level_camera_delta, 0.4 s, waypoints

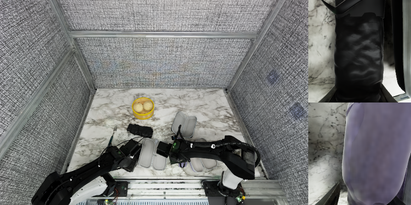R 157 854 281, 24 94 24, 96 -27 11, 63. L -137 855 247, 8 98 18, 92 0 -40, 52. Camera 877, 0 77 64, 100 0 0

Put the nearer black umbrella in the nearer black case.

R490490498499500503499 L480475505500500500487
